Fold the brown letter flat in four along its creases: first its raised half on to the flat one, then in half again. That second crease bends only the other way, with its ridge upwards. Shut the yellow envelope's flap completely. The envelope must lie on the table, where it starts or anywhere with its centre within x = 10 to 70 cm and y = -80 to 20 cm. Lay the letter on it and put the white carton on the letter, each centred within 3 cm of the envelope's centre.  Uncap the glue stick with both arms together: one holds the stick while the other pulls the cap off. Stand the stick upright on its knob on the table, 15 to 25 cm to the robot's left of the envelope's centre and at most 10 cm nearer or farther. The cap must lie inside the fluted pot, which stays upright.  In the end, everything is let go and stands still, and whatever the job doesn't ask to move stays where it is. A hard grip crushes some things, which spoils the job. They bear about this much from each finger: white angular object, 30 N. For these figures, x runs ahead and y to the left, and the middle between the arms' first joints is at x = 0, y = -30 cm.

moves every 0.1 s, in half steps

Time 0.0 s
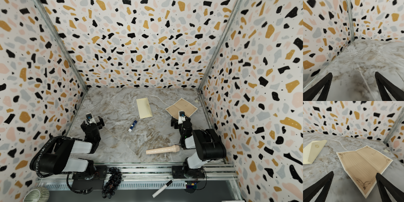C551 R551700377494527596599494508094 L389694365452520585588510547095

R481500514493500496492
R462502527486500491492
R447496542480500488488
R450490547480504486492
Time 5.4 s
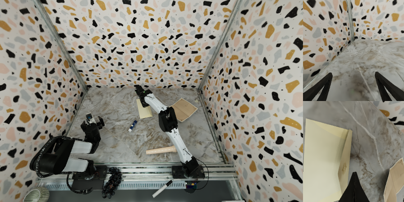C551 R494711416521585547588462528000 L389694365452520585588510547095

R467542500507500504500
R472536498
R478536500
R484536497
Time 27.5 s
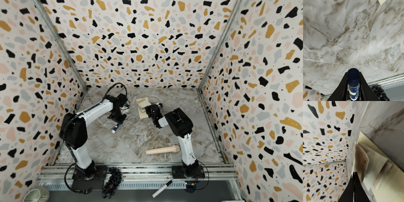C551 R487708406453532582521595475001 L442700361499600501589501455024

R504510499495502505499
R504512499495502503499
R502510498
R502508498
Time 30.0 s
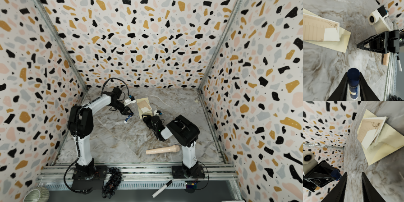C551 R482705378441530575537593492033 L463698379567574495542456421024

R455446450539480490500 L522472500508510481490
R455448450539480490506 L520476502508508483490
R455450450537482489505 L518478502507508485490
R468452467530488494500 L514482501507506487490
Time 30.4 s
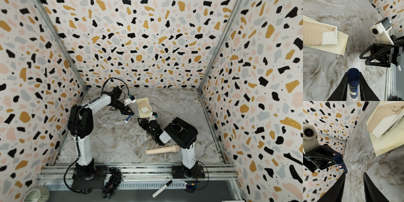C551 R475704369433525570543590509040 L464696379571571495538456419024

R471456472530488494500 L510486500504504491490
R474456476527490495500 L506490499503502495490
R473460474527490495500 L502494498
R474464476523490497500
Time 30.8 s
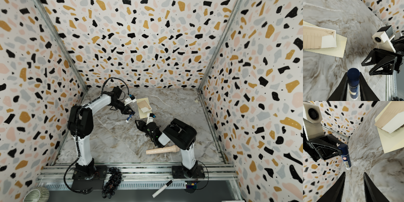C551 R471702365430522568546587520040 L465695380573568495535456418024

R476470489521492496505
R480474500519494496505
R475478503517494497500
R470480506515492497500
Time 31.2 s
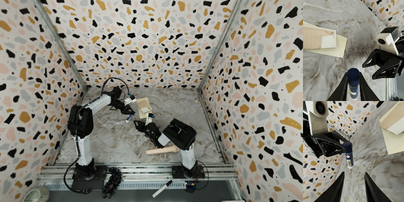C551 R470701365429520567548584526045 L465695380573568495535456418024

R466480507515490497500
R464482505515490497500
R469486502513490497500
R476488499511492498500
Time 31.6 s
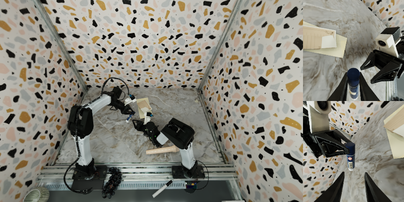C551 R468700366427519566549582530045 L465695380573568495535456418024

R480486498508494500500
R482484498508496502500
R482484498506496501500
R482484498505496503500
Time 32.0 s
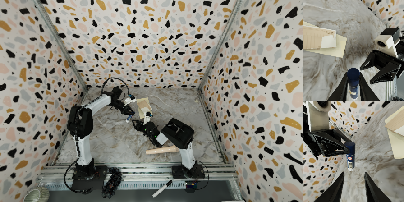C551 R467700366427518565549581532045 L465695379573568495535456418024

R484486499505496503500
R490492498
R496496499
hold
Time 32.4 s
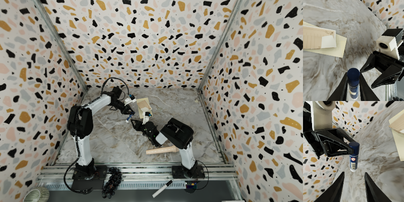C551 R465699366426516565548581534045 L465694379573568495535456418024

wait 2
R485500511
R469504524
R457508532500500498500
R457516532
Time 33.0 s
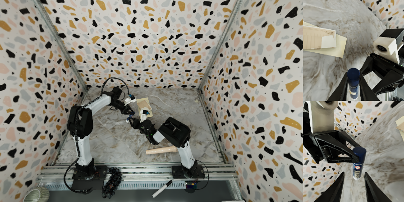C551 R460697370425513565545581537045 L465694379573568495535456418024

R466524528495502493500
R472528525495502493500
R485524515495502493500
R494522507495502493500
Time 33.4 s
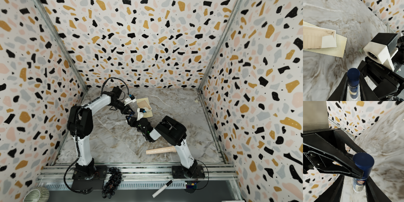C551 R455698373425513564545581537045 L465695379573568495536456418024

R504520501495502493484
R504518501495502493484
R504514501495502495490
R500508498
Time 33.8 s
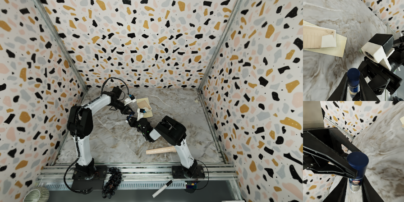C551 R455700374426515565547581535029 L465694379573568495536456418024

R500506500
R500504498
R502504500498500500483
R500500500500500500483
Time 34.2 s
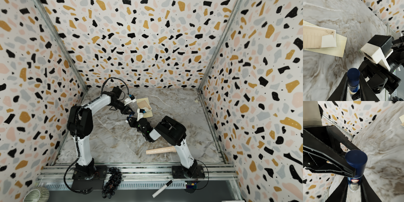C551 R455701373426516565548580535025 L465694379573568495536456418024

R500498500500500500487
R500498500500500500488
R500498500500500500488
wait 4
L507494507
L513488515
L518480520
L523476527
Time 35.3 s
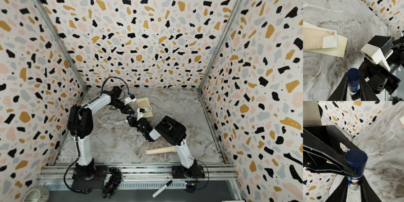C551 R455700374426515566548581535024 L465693380572569495536457417024

R503506496 L527474528
R502510492 L531472529
R500508492 L522482521
R506504499 L511502506492498498490
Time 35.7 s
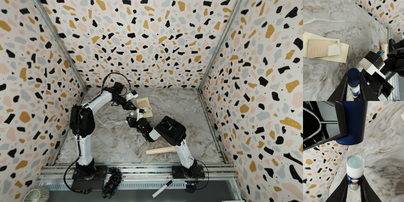C551 R455701373425518564548580534024 L469687385573568499536461415024

R505496503 L491506496485500501490
R505494505 L476496495487500502490
R503492505 L470488496488500500490
R503492505 L476492497490502500490
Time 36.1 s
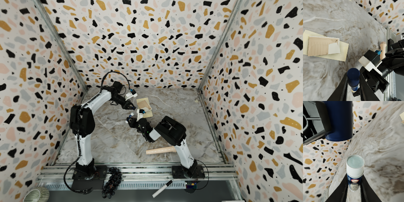C551 R455702373425518564549580534024 L467685385572569498537459417024

R502492502 L478490496492502498490
R502492502 L483490494492504498490
R500492502 L485492493492504498490
R500492502 L485490495493504496490
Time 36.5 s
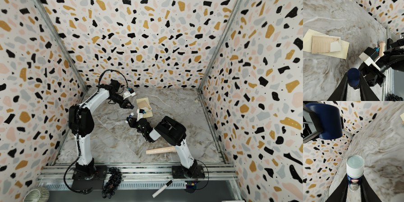C551 R455701373425517564548580535024 L464683385572570498537459417024

R500496502 L484492497493502496490
L487494495493502496490
L487492495493502496490
L491494496493504496490
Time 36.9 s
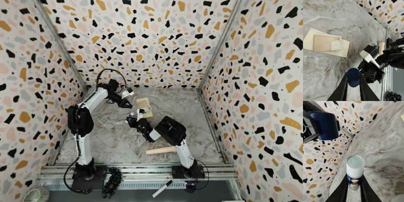C551 R455701373425516564548580535024 L461681385572570498538459417024

L495494497493504496490
L499500496493504496490
L501508494491502496490
L501512494491502496490
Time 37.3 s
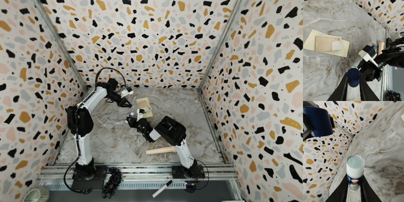C551 R455701373425516564548580535024 L461680385572570498537460416024

L501512496491502496490
L501510496493502496490
L500506498
hold
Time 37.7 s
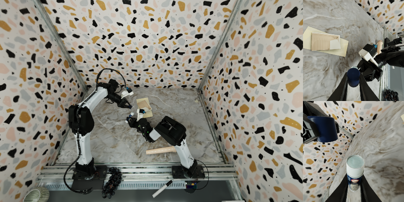C551 R455701373425516564548580535024 L461682385572569495536456418024

L502494500
L502496502
L500496502
hold
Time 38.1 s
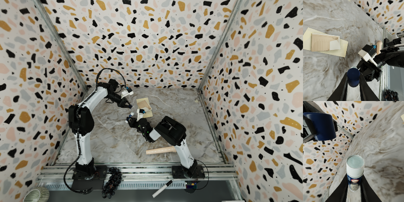C551 R455701373425516564548580535024 L461681385573568495535456418024

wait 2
R486502518510498490490 L480500486498488508490
R474506536522496480490 L463498472495476515490
R461512549533494470490 L445496458494466521490
R461530553534494462490 L439482461499460524490
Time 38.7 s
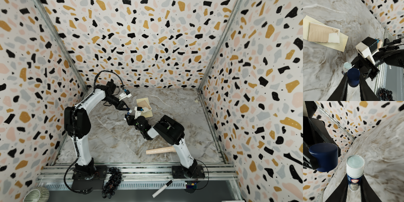C551 R450698378426513566552572545024 L456683379570571496545452424024

R459536551535492458490 L437478467501458527490
R461540549533492456490 L435488468500458529490
R461544549533492456490 L433496470498456530490
R463544550534492454490 L429504467496454530490
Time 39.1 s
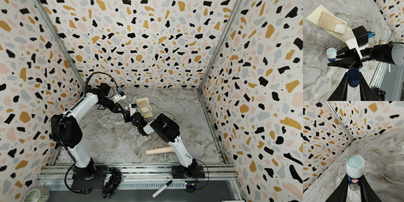C551 R443699387426512566562552559024 L448680372562579506562456435024

R461546549534492454490 L429502467496454530490
R461546549534492454490 L427500467496456530490
R461546549533492456490 L427500467496456530490
R463546550532492455490 L426504461494458529490
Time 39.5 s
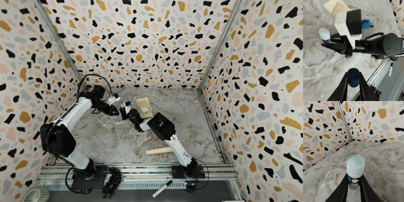C551 R436701395427512567567527569024 L439678366551585515577462449024

R466552548532492455490 L424508454492460529490
R466554548530492455490 L422510452490460529490
R477560532519494465490 L422512450491462527490
R489566516509494475490 L423514448491464527490
